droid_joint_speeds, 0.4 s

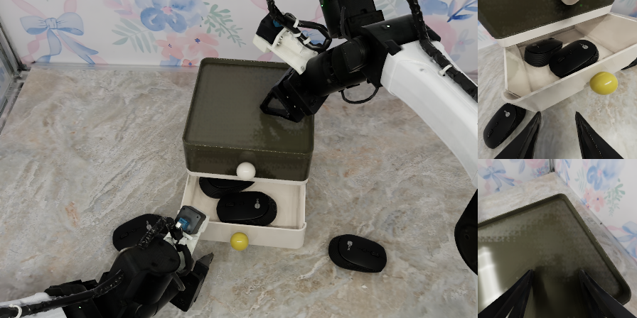R joints 24 118 116 -51 -24 -28, 455 -27 222, 33 59 -73, 87 -49 0, 68. L joints -51 66 17 15 -21 -7, 238 101 84, 76 -37 -54, -49 -86 -9, 48. Camera -111 11 778, 61 3 -79, 4 -100 -1

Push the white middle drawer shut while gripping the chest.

[0.00, 0.00, -0.01, 0.01, 0.00, 0.00, 0.27, 0.35, 0.45, 0.27, 0.20, 0.32, 0.18, 0.48]
